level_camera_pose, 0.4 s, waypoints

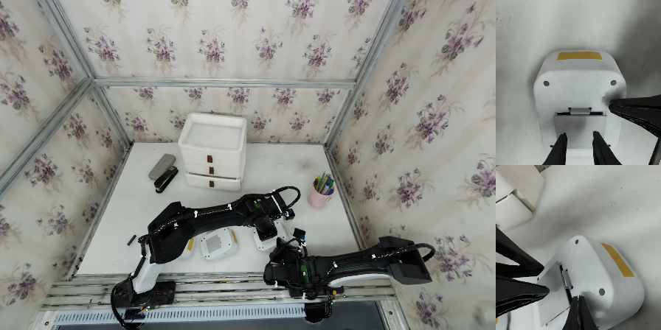R 151 821 305, -15 48 86, 90 42 -8, 0. L 112 804 336, 33 94 10, 29 0 -96, 21. Camera 882, 3 77 64, 100 -3 0
R538705326485548586590542492000 L528701334533594510529500404021

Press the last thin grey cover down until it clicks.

R538706326486550586591541492000 L528704334532594510529500404020
